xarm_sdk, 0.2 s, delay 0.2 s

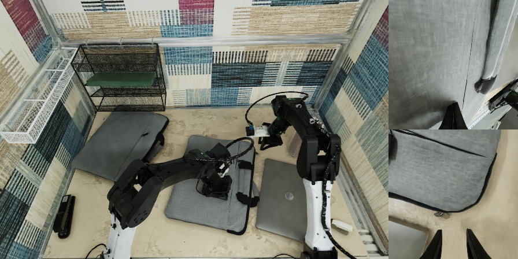R 468 -239 51, 0 33 -95, 100 3 1, 30. L 240 -61 46, -17 -46 -87, -19 -85 49, 0. Camera -124 40 876, 64 1 -77, -1 -100 -3
right.set_servo_cartesian([468.4, -238.5, 51.1, 179.4, -19.0, 92.1])
right.set_gripper_position(274)
left.set_servo_cartesian([239.9, -61.0, 46.2, 150.5, 3.4, -14.8])
left.set_gripper_position(0)

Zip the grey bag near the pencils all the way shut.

right.set_servo_cartesian([461.7, -236.0, 32.2, 180.8, -18.2, 96.7])
right.set_gripper_position(263)
left.set_servo_cartesian([239.5, -57.9, 37.2, 150.5, 3.3, -15.3])
